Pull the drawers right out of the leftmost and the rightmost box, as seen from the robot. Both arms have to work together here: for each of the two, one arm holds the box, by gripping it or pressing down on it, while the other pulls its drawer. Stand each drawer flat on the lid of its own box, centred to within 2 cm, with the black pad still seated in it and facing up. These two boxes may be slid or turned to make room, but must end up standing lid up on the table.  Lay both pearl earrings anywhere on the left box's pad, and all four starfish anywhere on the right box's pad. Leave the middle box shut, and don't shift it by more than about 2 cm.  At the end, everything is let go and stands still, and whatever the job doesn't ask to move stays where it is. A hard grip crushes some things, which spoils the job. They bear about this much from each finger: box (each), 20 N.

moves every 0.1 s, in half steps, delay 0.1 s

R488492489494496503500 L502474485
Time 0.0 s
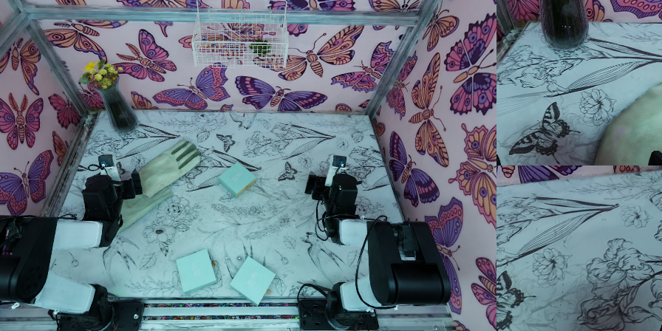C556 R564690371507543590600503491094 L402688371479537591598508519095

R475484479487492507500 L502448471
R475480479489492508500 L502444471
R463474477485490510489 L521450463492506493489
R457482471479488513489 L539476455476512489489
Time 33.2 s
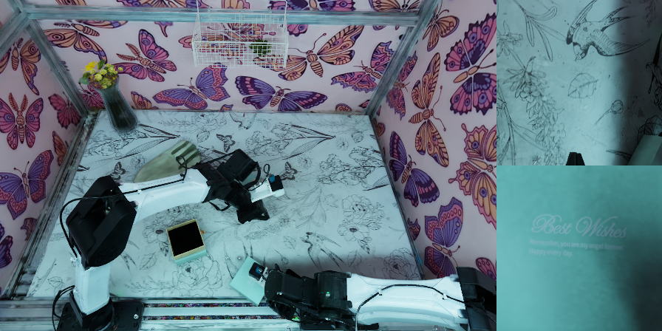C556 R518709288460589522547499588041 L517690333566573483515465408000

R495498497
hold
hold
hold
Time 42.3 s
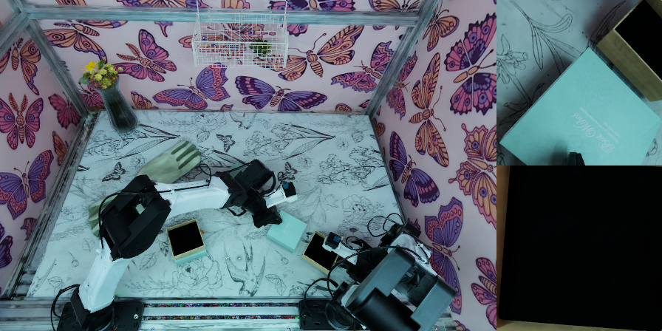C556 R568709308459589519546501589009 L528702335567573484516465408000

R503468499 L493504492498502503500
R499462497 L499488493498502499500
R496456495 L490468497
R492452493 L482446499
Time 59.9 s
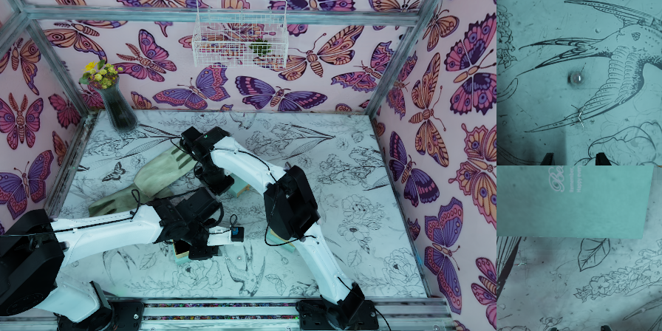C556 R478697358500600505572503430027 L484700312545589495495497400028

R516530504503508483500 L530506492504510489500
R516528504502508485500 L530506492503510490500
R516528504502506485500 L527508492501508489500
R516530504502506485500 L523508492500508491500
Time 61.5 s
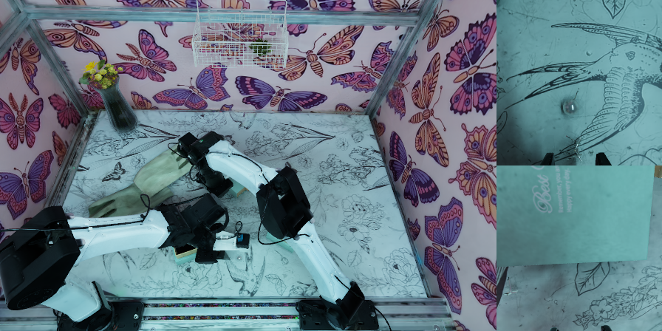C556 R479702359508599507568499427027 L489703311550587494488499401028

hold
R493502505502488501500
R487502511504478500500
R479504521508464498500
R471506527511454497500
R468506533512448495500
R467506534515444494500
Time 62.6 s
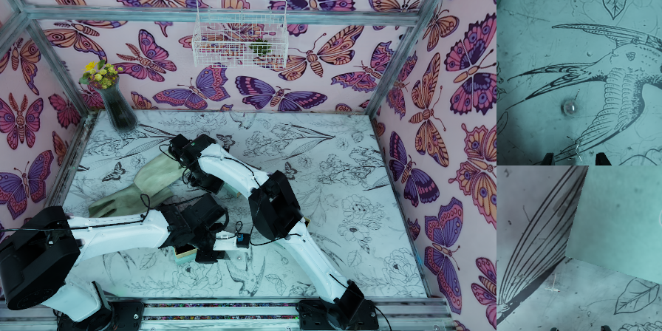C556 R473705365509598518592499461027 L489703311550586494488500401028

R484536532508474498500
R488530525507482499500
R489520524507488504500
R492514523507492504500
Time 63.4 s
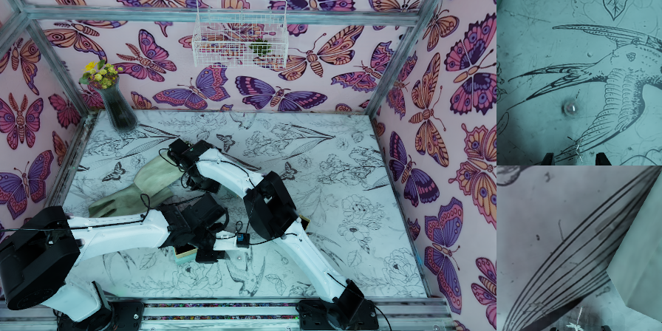C556 R471712368509597522596498470027 L489703311550586494488500401028

R499504513503498502495
R500504512502498501495
R501504510502498501494
R501504507500498500494
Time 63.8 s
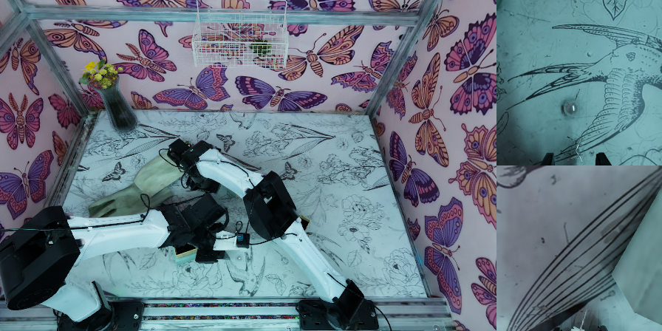C556 R471712369508597523596499472022 L489703311550587494488500401028

R500504504500498500494
R501504503500500500494
R501502503500500500494
R503502502500502500494
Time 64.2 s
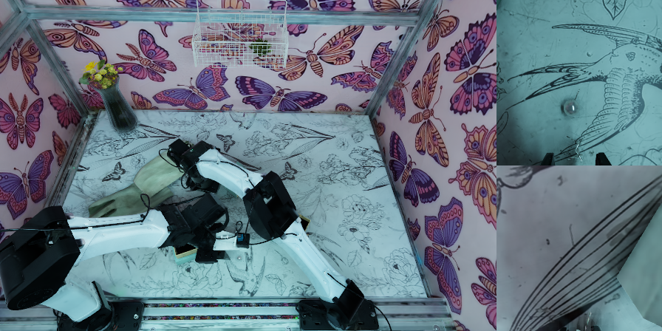C556 R470712369508597523596499473013 L489703311550587494488499401028

R502500501500502500495
R503500499500502500495
R503500499500502500495
R503502499500500500495
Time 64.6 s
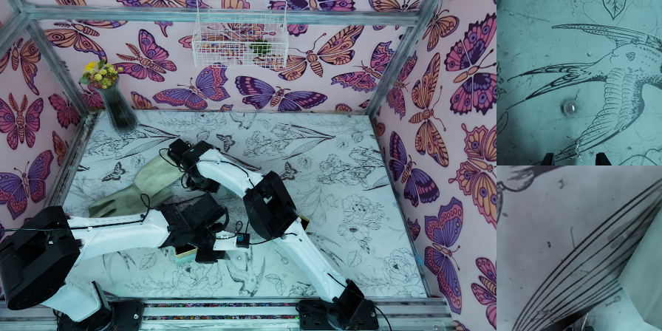C556 R470712370507597523596499472008 L489703311550587494488499401028

R503500499500500500495
R501484494498500499507
R501466489
R497444477
R490422469
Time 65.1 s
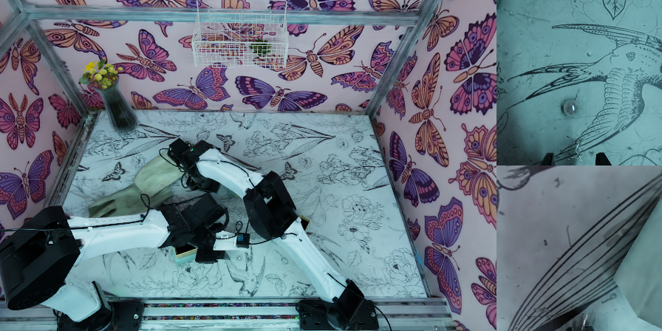C556 R471710369508597523596498473009 L489703311550587494488499401028

R493434475
R489442478
R489454482
R489456487504500505500
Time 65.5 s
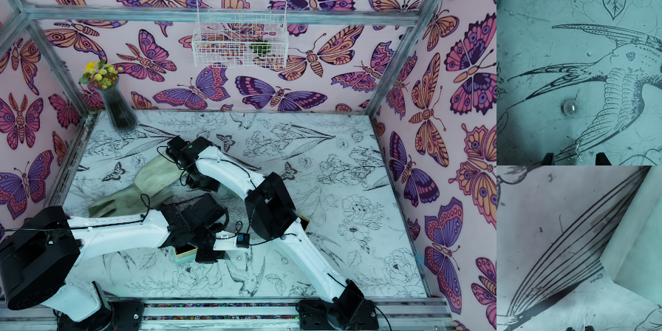C556 R472707367511597521596496472009 L489703311550587494488499401028

R487456490505500507500
R486456492505500507500
R486458492505500507500
R491468495504500505500
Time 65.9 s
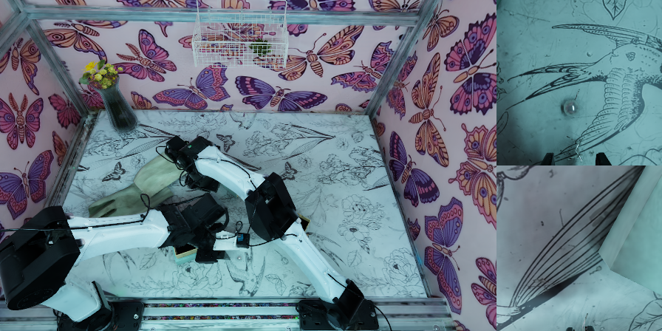C556 R470704366509597522596497472009 L489703311550587494488499401028

R495482497
hold
R502504501
R501504503
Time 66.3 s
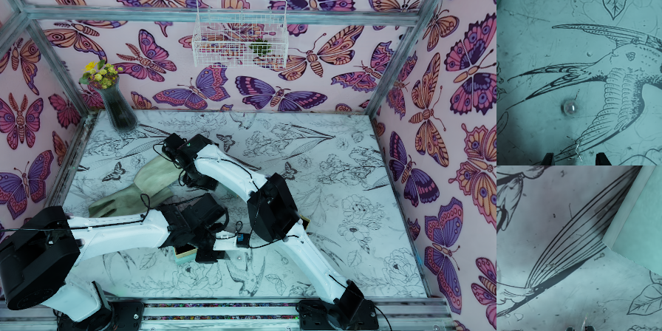C556 R470701366508597523596499472009 L489703311550587494488499401028

R501504503
R499504502
R499504502
R501504503
R501504503
R499504502
R499504502
R499504502
R502506501
R503508499
R503510499
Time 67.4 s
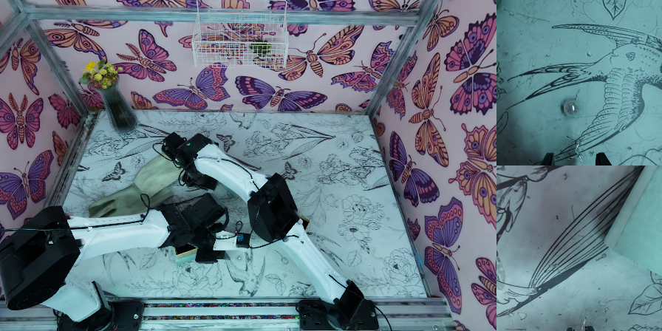C556 R469701366507597524596500472009 L489703311550587494488499401028

R503508499
R503508499
R518490487497502498500
R537472475496504500500
R558464462495506502500
R563442462500510509500
R558432466505512516500
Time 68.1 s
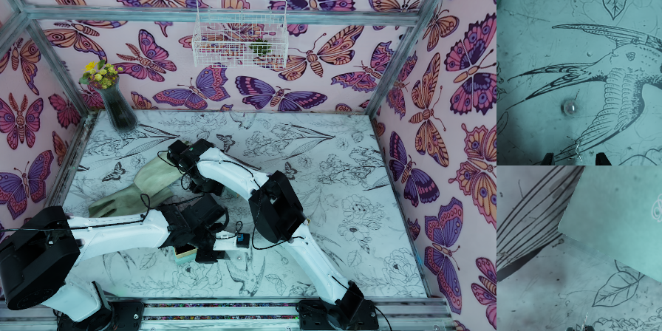C556 R479702358515597517595491472009 L489703311550587494488499401028

R558442470505514519500
R558458466502512517500
R557468463499512513500
R556470461499512513500
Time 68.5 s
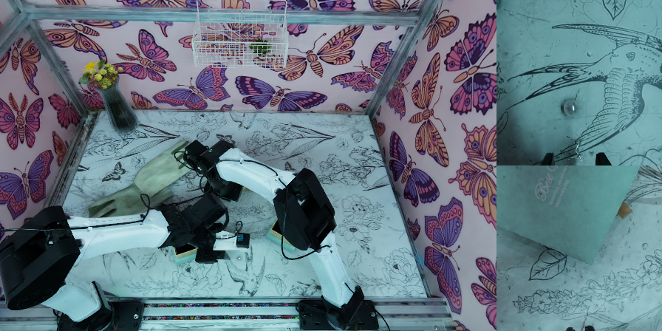C556 R491696352513598517594493466009 L489703311550587494488499401028

R557468459499512513500
R561468456498512515500
R563466457498512515500
R564470456498512515500
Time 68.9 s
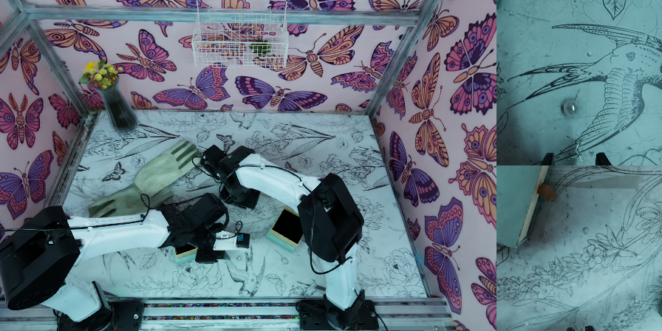C556 R503692344512598515592495462009 L489703311550587494488499401028

R562472455498512512500
R563474453496512511500
R564476451496512511500
R568476449494512510500
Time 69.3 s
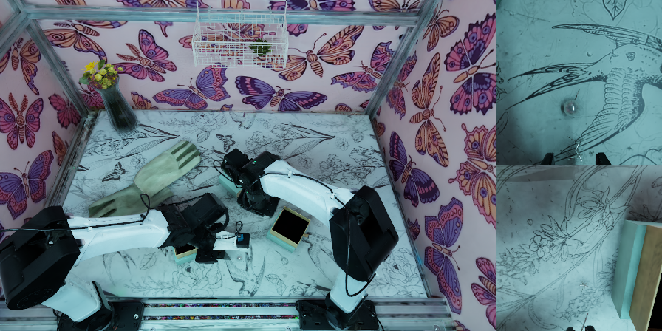C556 R514689338510599513590497457009 L489703311550587494488499401028

R570478445494510510500 L505508498500506500500
R570480445492510509500 L512514500500512500500
R568486444492508507500 L516520500500514500500
R562504447492506507500 L524526498499522497500
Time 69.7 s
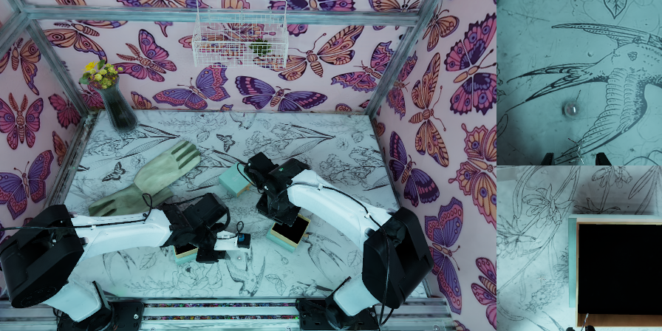C556 R526686331508599512586499450009 L490704312548587493486499401028

R558524450492502507500 L532530495500528496500
R540546465493500505500 L534528496498526495500
R517556486496498507500 L531524494499522493500
R495548504501496507500 L526516490499516493500
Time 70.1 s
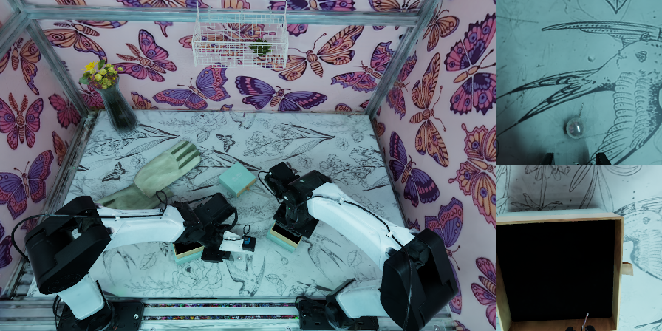C556 R535691324509599507585496447009 L493710312546588487477498403028

R488538509502496508500 L525514489499510493500
R488522509502496508500 L521508491499508493500
R490512506502496508500 L516502493499506493500
R492506502501498507514 L512500495500504496495
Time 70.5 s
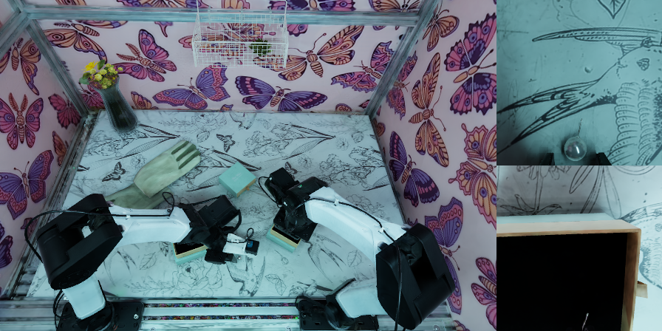C556 R534696325508599508585498448009 L495712311547587486474499403028

R494506499499498506514 L508500493500504496495
R496506495497498505510 L508500493498504495494
R498506495 L507500495498504495494
R498504495 L506502494499504497494
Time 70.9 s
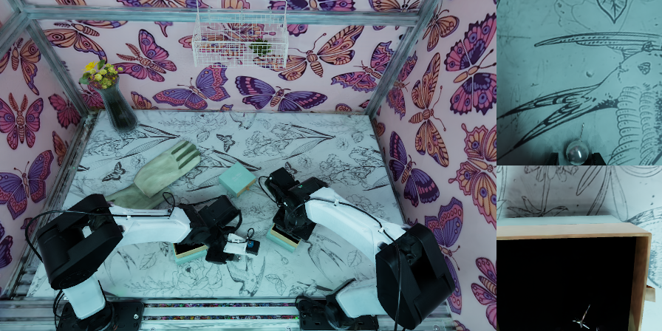C556 R534696326507599508585499448022 L496711311548587486473500404020

L501504494498504499494
L498504495498502499494
L497502496498500499494
L498502499500500500495
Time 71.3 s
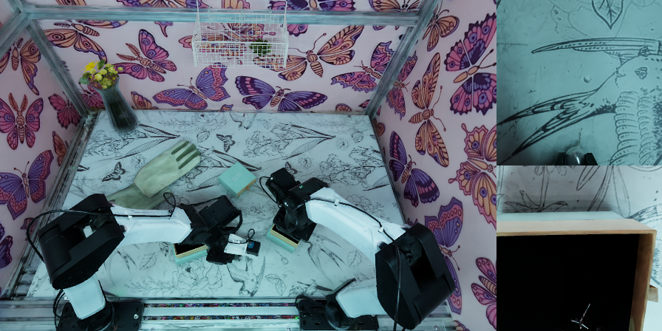C556 R534697325505600507586499449022 L497711311549586485472500404012

L497502498499500502495
L495504497499500502495
L495504497499500502495
R498468499 L486488501499500502507
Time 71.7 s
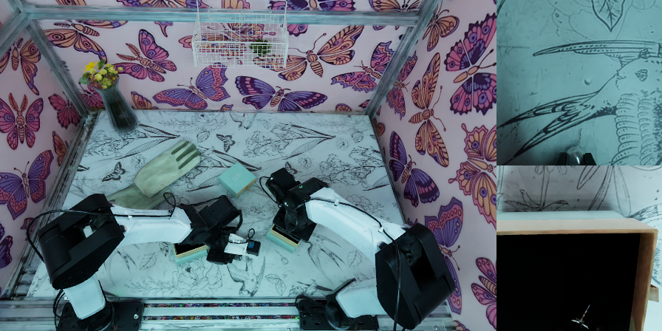C556 R534697325505600507586499449022 L497711311549586485472500404012

R497440496 L477472503
R497424496502494501500 L461452508
R501420498503488502500 L449434513
R506446490500472500500 L458444513
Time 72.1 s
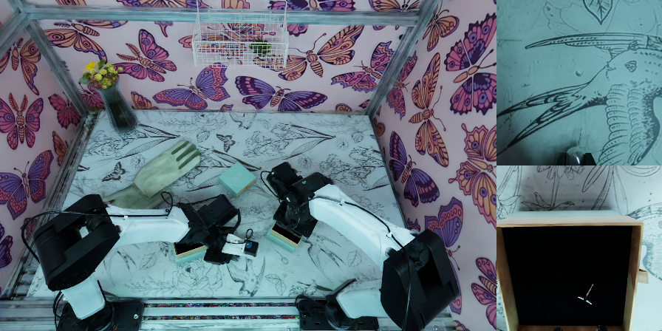C556 R533689326504599510586502449022 L494709311548586484471499404012

R510468487498460499500 L472464505
R509480489500450500500 L485486494
R507484495502446501500 L490492494
R507488495504444500500 L494490499
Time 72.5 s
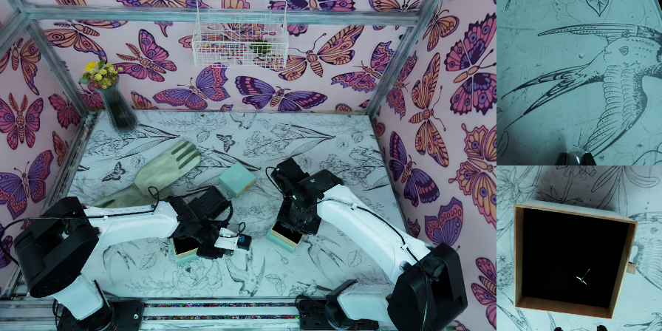C556 R534684325501599512595503468022 L491704312548586485471499404012

R506496494504442500500 L496490500
R506498494505442498500 L496488503
R503498499507442499500 L498488503
R500496500509442500500 L500488504
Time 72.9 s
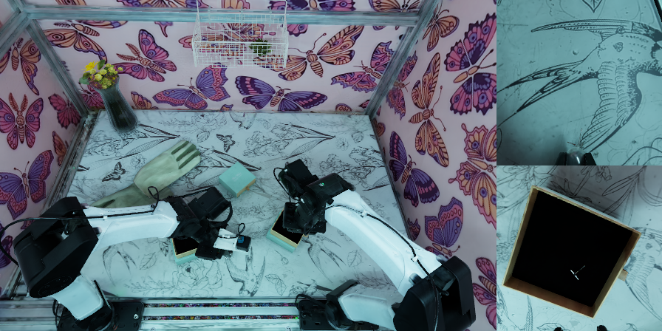C556 R536683324498599513600503495022 L490704311547587484471498404012

R499496502511444501500 L502492505
R498496503513444501505 L503498504
R499494506513442501505
R499494506513442501500
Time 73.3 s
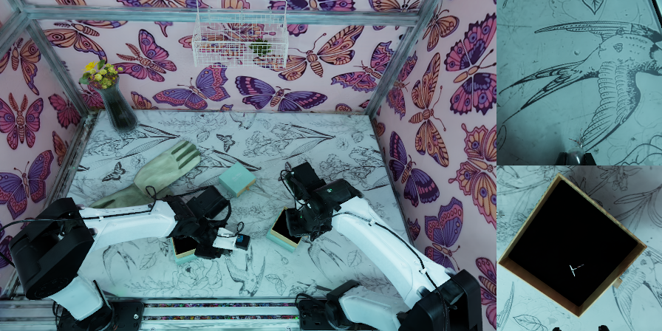C556 R538683323494598517598502521026 L490703312548586484471499404012

R498494508514442499500
R494496506512458500500
R492496507508472502500
R492498507505486503500
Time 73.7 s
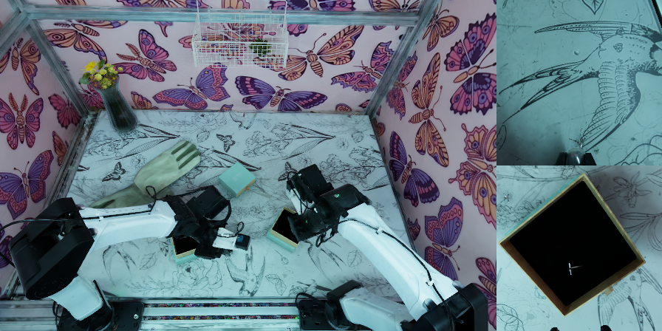C556 R538683323492598520591499542026 L490703312548586484471499404012

R492498507503492502500
R492498507
R492496507
R494496506
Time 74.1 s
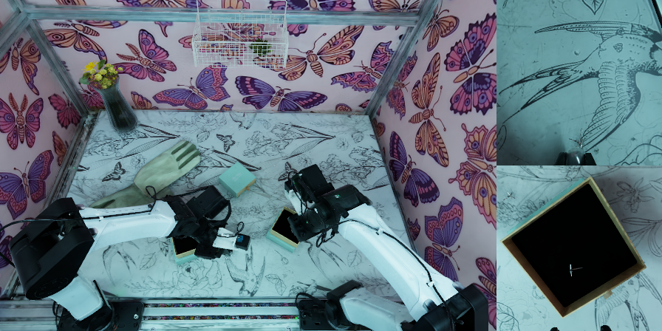C556 R538683323491598520590499544026 L490703312548586484471499404012

R495498504
R496498503
R496498503
hold
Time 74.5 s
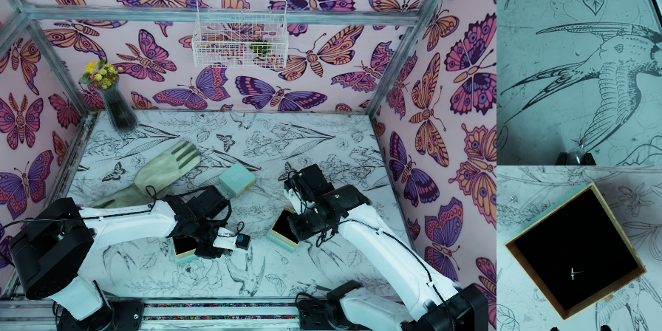C556 R538683324490597521589499545026 L490703312548586484471499404012

hold
R487500507499506502500 L493478508501492503500
R473502512496510503500 L487456515500486504500
R461502520496514503500 L470448529500472509500
R456498526498518503500 L455448539499460513500
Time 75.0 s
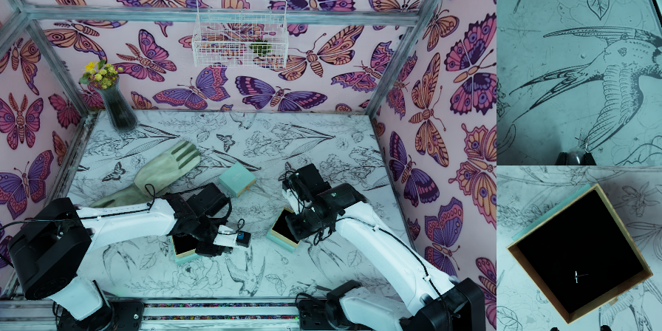C556 R535684324491598518590501544026 L490699314550586487475500403012

R457498528498526503500 L436460537499452518500
R458500529498530503500 L422470532497448521500
R463502530499532502500 L408476517495450520500
R468502528499532502500 L397478504496452519500
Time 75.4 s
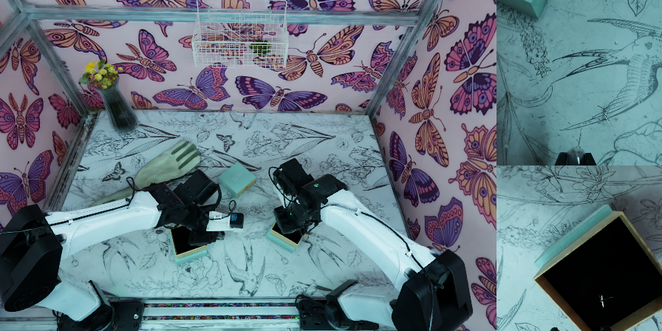C556 R528685328491598516594504534026 L482691321548588499498500400012

R476498523500528500500 L401490493495460518500
R478498522500526500500 L398498482494464519500
R478498520498524499500 L398504477494466519500
R477500521498524499500 L391504473494466519500
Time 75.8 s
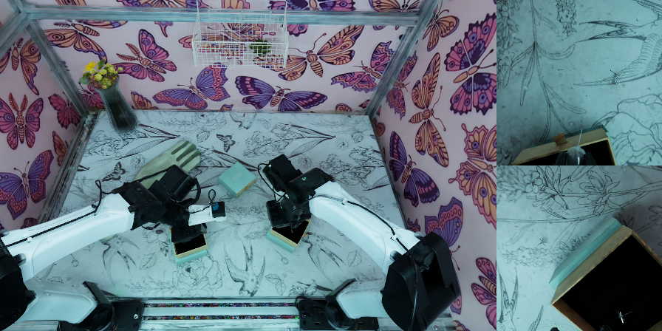C556 R524686331491599515597505523026 L470686322544589507516500401012

R475502520499528497500 L396518474493466517500
R473504519497530496500 L403532478493466517500
R473506519497532496500 L436560483494474515500
R476506519497534496500 L472572489495484513500
